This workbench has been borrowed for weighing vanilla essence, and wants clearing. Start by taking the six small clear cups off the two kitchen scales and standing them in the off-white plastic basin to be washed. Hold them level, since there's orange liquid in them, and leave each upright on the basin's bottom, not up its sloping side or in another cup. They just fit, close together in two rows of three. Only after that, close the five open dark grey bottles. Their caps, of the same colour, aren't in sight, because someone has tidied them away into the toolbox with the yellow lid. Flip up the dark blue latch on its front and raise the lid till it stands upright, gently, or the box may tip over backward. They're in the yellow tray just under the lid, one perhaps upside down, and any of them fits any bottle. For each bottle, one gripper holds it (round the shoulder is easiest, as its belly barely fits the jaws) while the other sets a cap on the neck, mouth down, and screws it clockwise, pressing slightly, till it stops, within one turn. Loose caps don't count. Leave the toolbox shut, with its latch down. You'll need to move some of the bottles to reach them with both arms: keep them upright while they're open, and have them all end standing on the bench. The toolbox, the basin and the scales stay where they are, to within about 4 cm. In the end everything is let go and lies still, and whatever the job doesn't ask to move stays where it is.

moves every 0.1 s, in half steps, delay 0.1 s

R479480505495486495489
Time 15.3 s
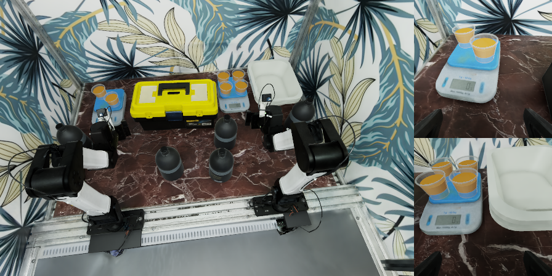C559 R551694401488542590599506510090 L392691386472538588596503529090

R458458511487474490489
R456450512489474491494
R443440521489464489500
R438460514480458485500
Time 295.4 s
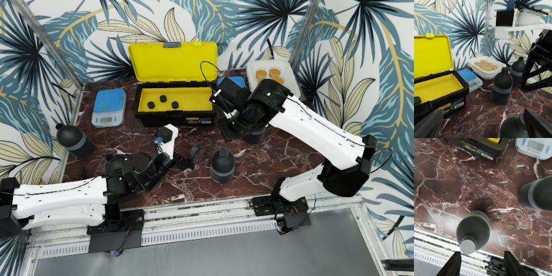C559 R516648345481592533591504542046 L481641340558506581581492442090

R511484558536502515500 L423504520474480515500
R506480549531502512500 L442494513481484508500
R503480551532500514500 L440494512479484507500
R501480557534500515500 L436504514476484511500
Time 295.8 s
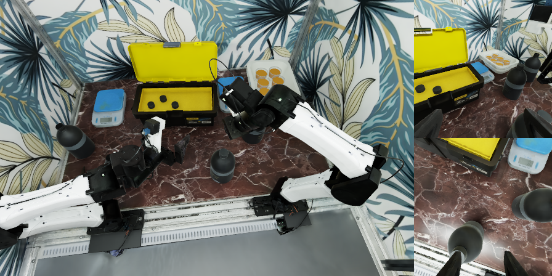C559 R518648350477587543590503543046 L471640343550516585587491451090

R508486562536500517500 L421498518474480511500
R501480551530502514500 L442494509481486506500
R499474552534500517500 L443496505479488505500
R499474556536498517500 L438502508477488509500
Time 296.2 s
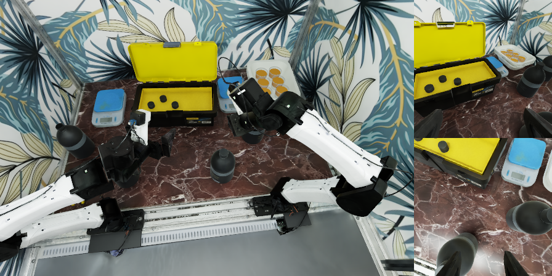C559 R521648355473580553590502544046 L459639346540524589592491461090

R506480561538500519500 L422496514475482509500
R499474550532500516500 L447492505479490505500
R494468550532496518500 L449494501479490505500
R493468554534496521500 L443498503477490505500
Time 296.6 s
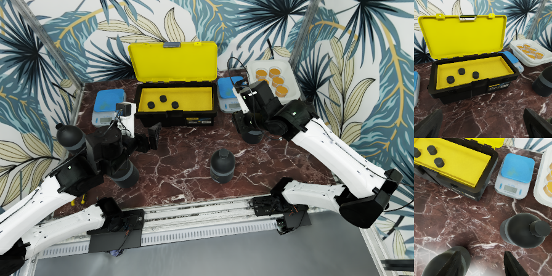C559 R524649361470572562590500544046 L447638349529533590596492472090

R500474559538496521500 L424492510475484505500
R496470546532496518500 L447492505479490503500
R492462547536494519500 L453494502479494503500
R493460552538494521500 L451502504477496507500
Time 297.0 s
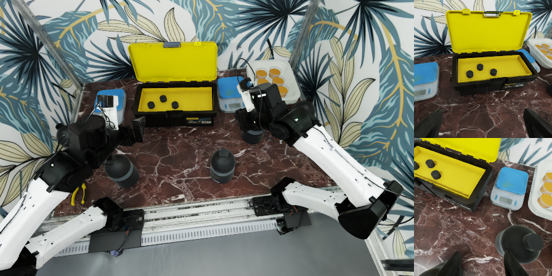C559 R527650366467565569590499543046 L435635352518540590598491484090

R503466557540496521500 L432500509477490507500
R498464546534496519500 L455496504483496506500
R488456533528494516500 L462500501483502504500
R483456520523494513500 L453504504483502504500
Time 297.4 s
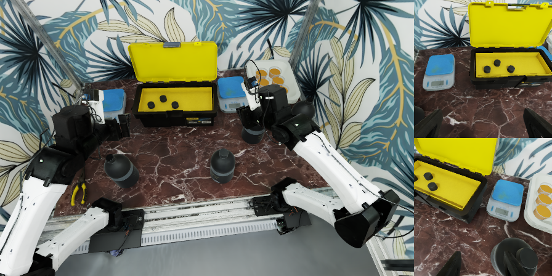C559 R528650373464555576590499544046 L423636354509548587600494494090

R486462514517496512500 L432504507483496504500
R492470513513498510500 L461502505488502502500
R494474511511500509500 L467506504490510501500
R497478510509500507500 L461508505492510501500
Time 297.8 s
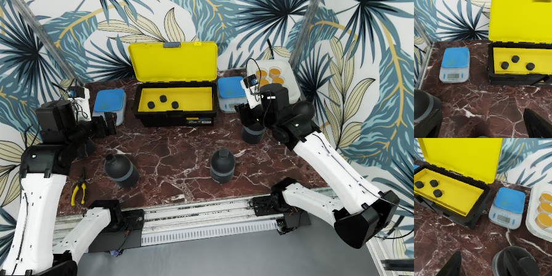C559 R527648374461550577589500546046 L412638355501555584600496501090

R497484506507500505500 L437510506492504501500
R497490504 L465506507494508501500
L471508508496514499500
L462510509498514500500
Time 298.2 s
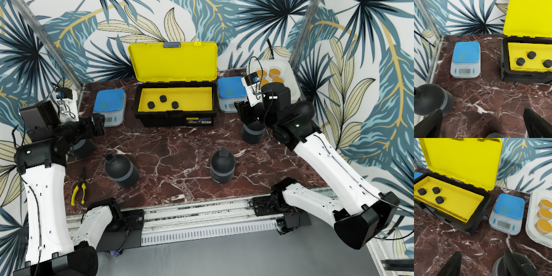C559 R527645375459546579589500546046 L400641356497559581600498506090

L438518508498508500500
R500504500 L462514509498510500500
R500504500 L466516512500514500500
R502504500 L456520514500512500500
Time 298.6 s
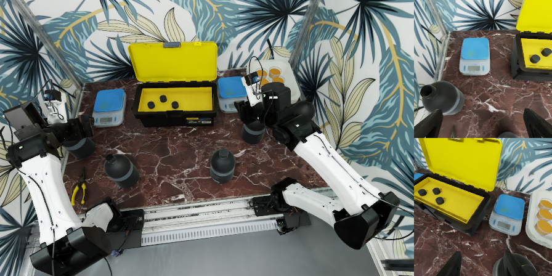C559 R527645375459546579589500546046 L390644356494560579600499509090

R502504500 L436524512500506498500
L456522514498508498500
L458522515500510498500
L452520516500510500500
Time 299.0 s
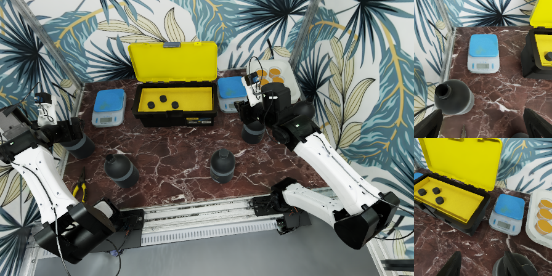C559 R527645375459546579589500546046 L379648356493562578599499510090

L436522514
L450516516500506500500
L459506517504506501500
L466496516506508503500
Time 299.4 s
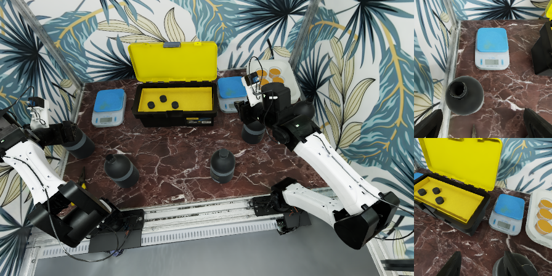C559 R527645375459546579589500546046 L369654356493565576599499511090

L464494515506506503500
L468494516504506501500
L476490517506506501500
L480488516506506501500
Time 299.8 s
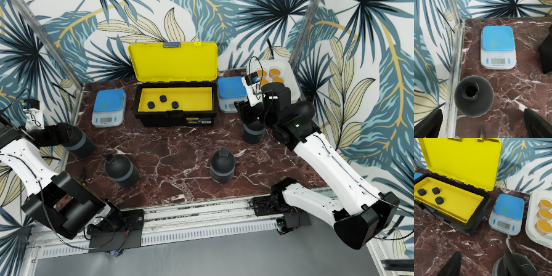C559 R527645375459546579589500546046 L364656356492565575599500511090

L482488516506504501500
L482488516504504499500
L482488516
L482490514
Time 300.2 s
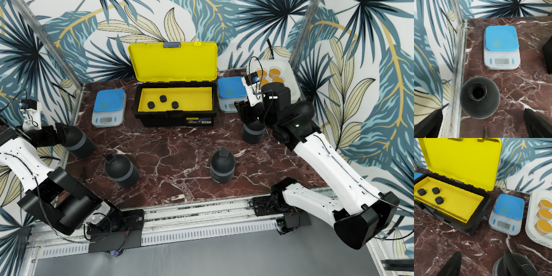C559 R527646375459546579589500546046 L360657357491565575599501511090

L488490513504504499500
L494488513504504499500
L498486514504504499500
L498484514504504499500
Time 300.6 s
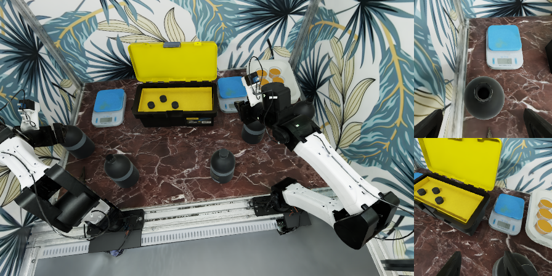C559 R527646375460547579589500546046 L359657357491565575599501511090

L500486514504504499500
L498486514504504499500
L503490510504504497500
L505496509
L505498505
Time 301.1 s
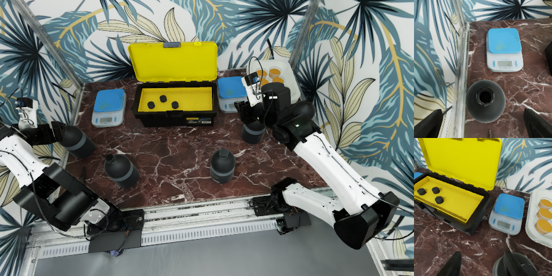C559 R527646375460547579589500546046 L358656358492564576599501510090

L504498503
hold
hold
hold
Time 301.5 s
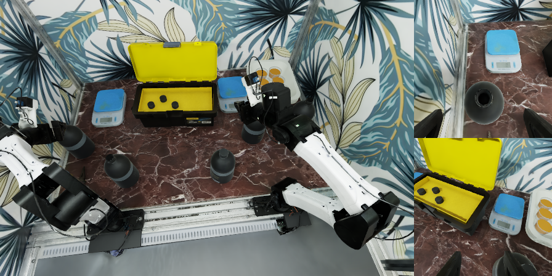C559 R527646375460547579589500546046 L359655358493563577600500509090

hold
L500520512498500500494
L499534522498500500494
L498544528498500500488
L496544518498496500488
L490542513496494499488
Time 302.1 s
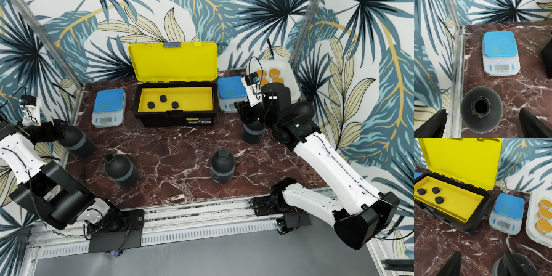C559 R527646375460547579589500546046 L360659362495563578600499507075

L489536511498494502488
L490536513496494501491
L493538509496494499500
L493536507496494499500
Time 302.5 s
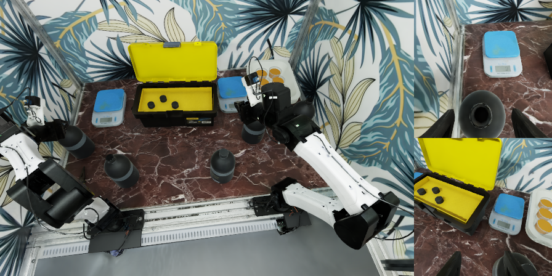C559 R527646375460547579589500546046 L359661365495562578600500507063

L491534505496494499500
L493536505496494501500
L494534503496496501500
L494530499496496501500
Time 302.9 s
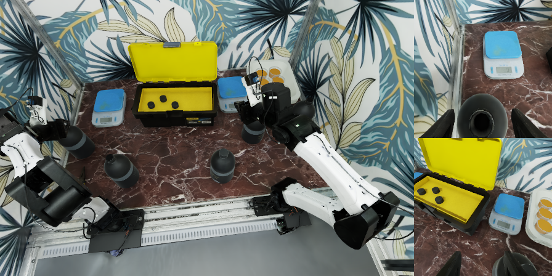C559 R527646375460547579589500546046 L359663366494562578600499508063

L494524497496496499500
L495522495494496499500
L497524494494494499500
L497522494494496499500
